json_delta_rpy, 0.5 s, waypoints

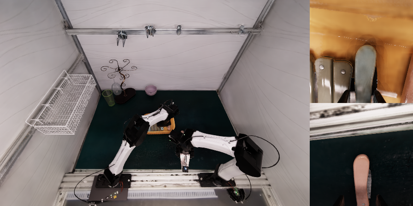R 126 -119 54, -7 -7 -99, 14 99 -8, 37. L 369 10 26, 25 14 -96, 17 -98 -10, 29. Camera -124 68 879, 64 -1 -77, -1 -100 0

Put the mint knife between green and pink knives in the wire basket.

{"right": {"position": {"x": 0.6, "y": 0.2, "z": -0.2}, "rotation": {"roll": -0.2, "pitch": -0.2, "yaw": 0.6}, "grip": 0.40}, "left": {"position": {"x": -1.6, "y": -5.2, "z": -15.3}, "rotation": {"roll": -0.9, "pitch": 0.6, "yaw": -0.2}, "grip": 0.16}}
